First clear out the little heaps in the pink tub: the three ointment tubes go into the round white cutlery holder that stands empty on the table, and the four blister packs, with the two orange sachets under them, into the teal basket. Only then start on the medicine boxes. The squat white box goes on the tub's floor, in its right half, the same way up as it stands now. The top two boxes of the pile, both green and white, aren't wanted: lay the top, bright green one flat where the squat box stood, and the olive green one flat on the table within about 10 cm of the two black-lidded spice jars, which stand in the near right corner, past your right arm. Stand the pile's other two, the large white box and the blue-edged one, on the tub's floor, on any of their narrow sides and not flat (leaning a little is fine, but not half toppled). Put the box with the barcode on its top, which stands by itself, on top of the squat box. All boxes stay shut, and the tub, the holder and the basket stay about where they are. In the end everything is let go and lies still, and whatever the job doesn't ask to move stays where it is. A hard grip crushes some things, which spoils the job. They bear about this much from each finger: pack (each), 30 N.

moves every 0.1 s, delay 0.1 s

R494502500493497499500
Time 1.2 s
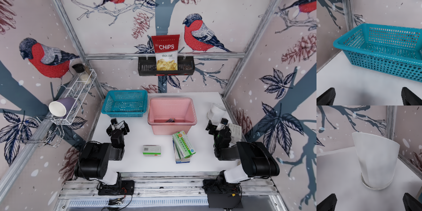C549 R603692376524518595596508474087 L427693376470520593595498531087

R488504499486495497500
R478484503484490495500
R469467507483485493500
R465457509483481492500
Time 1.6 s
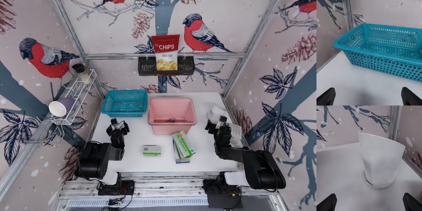C549 R599687377520525595598505478087 L427693376470520593595498531087

R463459507482479491500
R462469505480477491500
R460474505480476490500
R459481504482476490495
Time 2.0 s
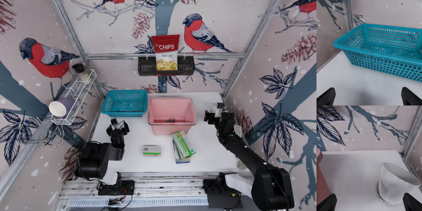C549 R589666383504531595600496497087 L427693376470520593595498531087

R458487504484477490495
R456498503483476489494
R455501503484476489494
R455501503485475490494
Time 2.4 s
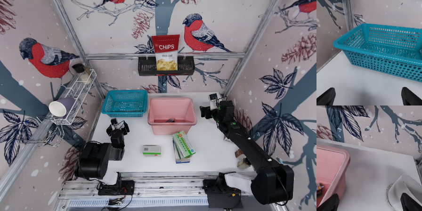C549 R577659387487544589597488520079 L427693376470520593595498531087

R456500503487474491494
R457503502487474491494
R457505501487474491494
R458507500487473492494
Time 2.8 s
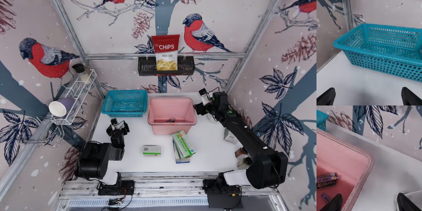C549 R564658391471556578588484544070 L427693376470520593595498531087

R459509499487473492494
R461512497487473493494
R461514495487473493494
R462517493487472494494
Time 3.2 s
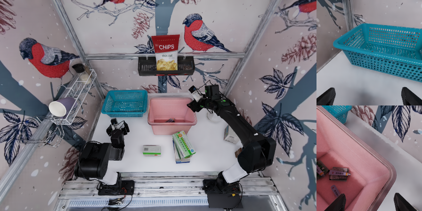C549 R552659394459567562574484566061 L427693376470520593595498531087

R462518492487472494494
R462521491487472495494
R461523490488472496494
R462526488488473496494
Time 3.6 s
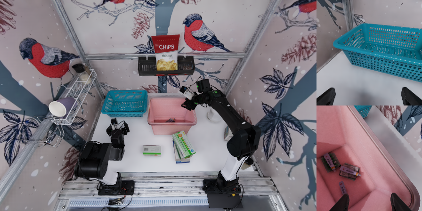C549 R541664396450575544554488583053 L427693376470520593595498531087

R462527487489474497494
R463528485491476498494
R464529484492478499494
R466531482492480499494
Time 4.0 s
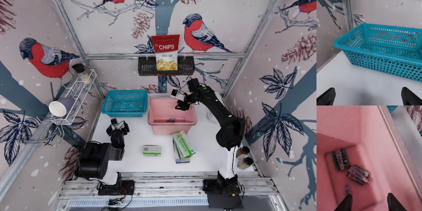C549 R530672396446580526533493594044 L427693376470520593595498531087

R467531482493482500494
R468532481494484501494
R469532481495485501494
R470534481495486501500
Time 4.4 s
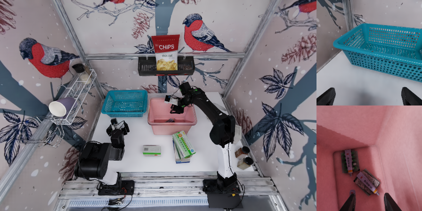C549 R521682393444582513518497598035 L427693376470520593595498531087

R471538482495487501500
R474541482495489501500
R477538483495490501500
R481529486496492501500
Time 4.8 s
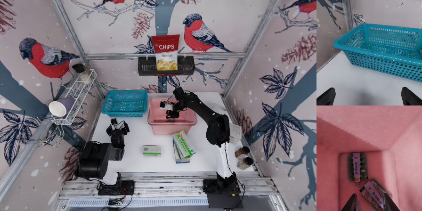C549 R513692388445583505507500600033 L427693376470520593595498531087

R484524488497493502500
R488522488496494502500
R489521487496495501500
R491517489496495501500
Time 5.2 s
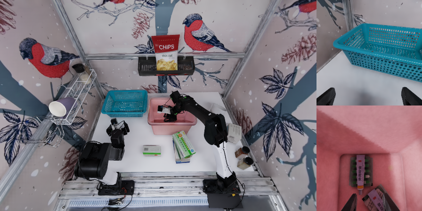C549 R510698386445583501503500600033 L427693376470520593595498531087

R491516488496495501500
R492516489496496501500
R493518488495496501500
R493516488495496500500
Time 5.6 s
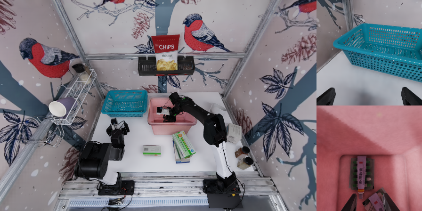C549 R509700385445583501501500600032 L427693376470520593595498531087

R493516487495496500500
R494516487494496500500
R495514487495497500500
R496513488495497501500
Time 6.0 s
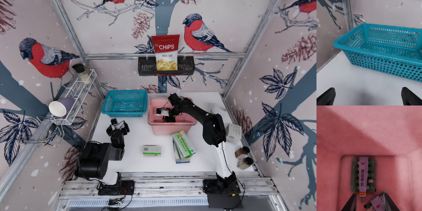C549 R508702385445584499500501600032 L427693376470520593595498531087

R496511489495497501500
R495508490496497501500
R495507491496497501500
R495507491496497501500
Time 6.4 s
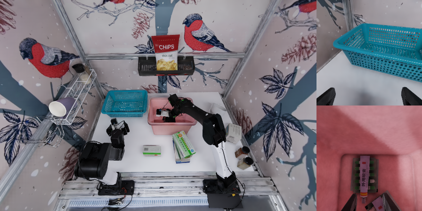C549 R508704384445584498499502600032 L427693376470520593595498531087

R496507492496498501500
R498505494497499500500
R500502495
R501501497
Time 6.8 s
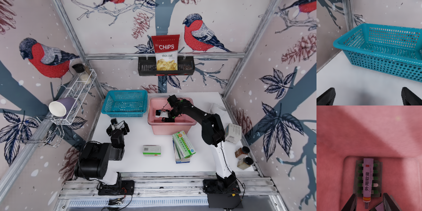C549 R507705382444583496497504600032 L427693376470520593595498531087

R501501497
R501500498
hold
hold
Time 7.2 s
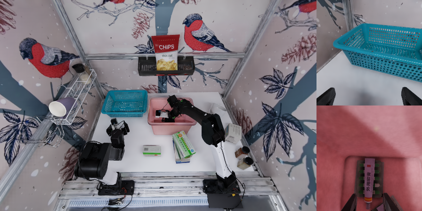C549 R507706382445583495497505600032 L427693376470520593595498531087

hold
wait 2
R500503502501501501500
R500507504502502501500
R500513504503502502500
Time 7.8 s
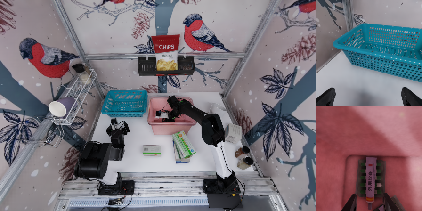C549 R507707381445583494497506600032 L427693376470520593595498531087

R498512507504503503500
R497506509505503503500
R496501511506503503500
R496499511506502503500
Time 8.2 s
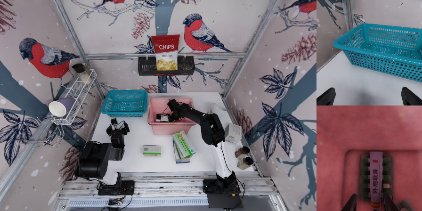C549 R508714379445584493499507600032 L427693376470520593595498531087

R497501509505502502500
R497500508504502502500
R498501507504502502500
R498501507504502501500
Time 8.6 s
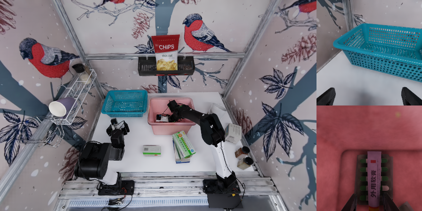C549 R508716380445583495499506600032 L427693376470520593595498531087

R499501505503502501500
R500503504502502500500
R501502503
R501502503502502499500
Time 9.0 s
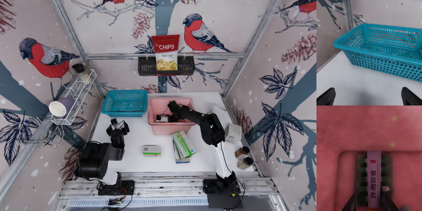C549 R507717380443582496499505600032 L427693376470520593595498531087

R502502502502502499500
R502502502501502498500
R503502502501502498500
R503502502501502498500
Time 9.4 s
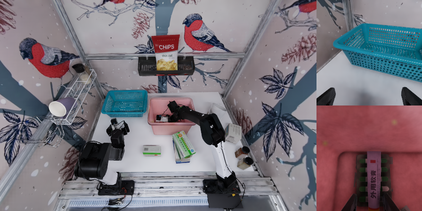C549 R507717380442582496499504600032 L427693376470520593595498531087

R503502502501502498500
R503502502501502498500
R503502502
R503501502
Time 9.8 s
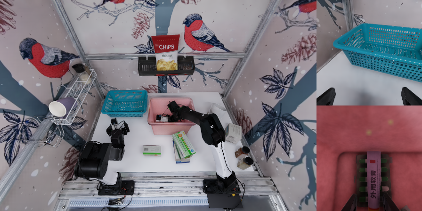C549 R507717380442582497500504600032 L427693376470520593595498531087

R503501501
R502501501
R502501501500500499495
R502500501500500499495
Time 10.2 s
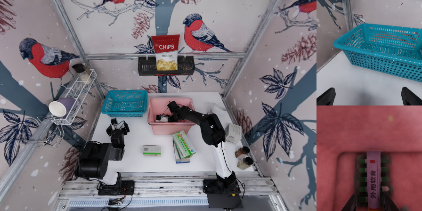C549 R507717381443582497501504600031 L427693376470520593595498531087

R502499500500500499494
R502499499499500499494
R502498499499500499494
R502498498499500499494
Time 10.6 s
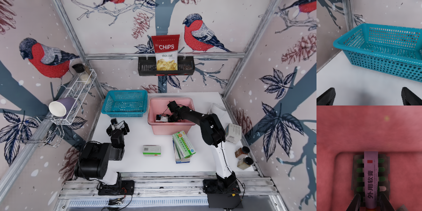C549 R507717381443582499501502600023 L427693376470520593595498531087

R501497499499500500494 L507503499494504502500
R501496499499500500494 L514505499488508505500
R503490496497499499494 L524494501485514508500
R506483494496499499494 L532481505485519510500
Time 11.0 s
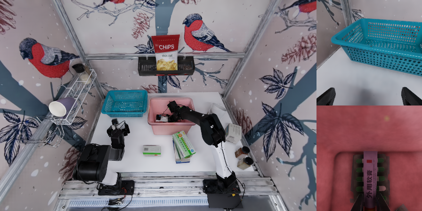C549 R507717381443582499501502600015 L429694375472525593596501528087

R508473495495500499494 L537470507486523511500
R509463498496500501495 L540469506484524513500
R510445506495506504495 L541472504483524514500
R511429515495513507507 L541474503483524514500
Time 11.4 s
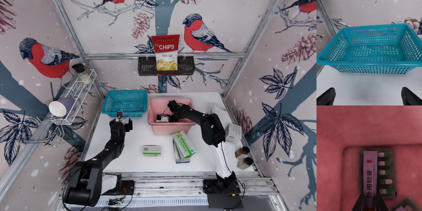C549 R510715379448585493503509600014 L439681379488530595599512508087

R512414522494519511500 L539475501483524514500
R506428515496514511500 L527486498487517510500
R505427512495515512500 L527483497488518510500
R504431507492516513500 L530482498487518511500
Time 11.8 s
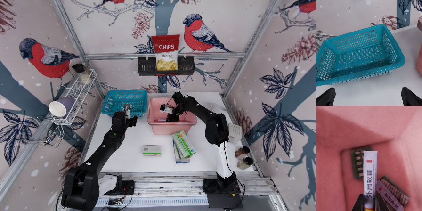C549 R516699386446584499520514597014 L450671381503541591597522486087

R503426509491519515500 L537470503488521512500
R503425508490520517500 L540469504489522512495
R507427508490521518500 L537478501488521512495
R508431505489521518500 L536487499486521513494
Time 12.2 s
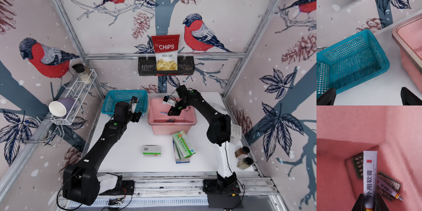C549 R518685390441581504538524589014 L461661384515549586590530467084

R508433503489520518500 L537490499486521514494
R509436502490520519500 L539492499486522514494
R510439502490519519500 L540495499487522514500
R513443502490519519500 L540501499487522515500
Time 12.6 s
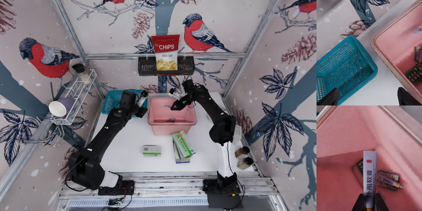C549 R524674393436576509556538574014 L473655387524561575577535446076

R515447503490519518500 L539507499487522515500
R517450505491519518500 L538513499487522515500
R518452505491519518500 L536517499487521515500
R520454505491519518500 L535521498487520515500
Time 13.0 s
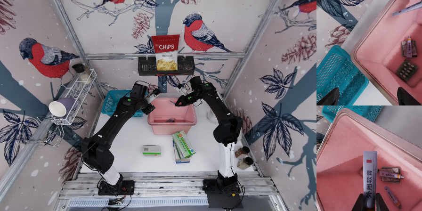C549 R531667396432572514567553552014 L487657390529573562559538428076

R521457506492518518500 L533523498488520514500
R522461507492518517500 L530527497488519514500
R523462509493518517500 L527530496488519514500
R523463509493518516500 L525533495488518513500
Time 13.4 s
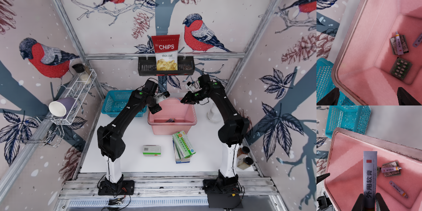C549 R541663398430569520571565526014 L498664392528583549539537415076

R524463509494518516500 L523535494488517513500
R525464509494518516500 L518538493487516512500
R525465509495519516500 L516539492487515512500
R526466509495519515500 L510541490486514511500
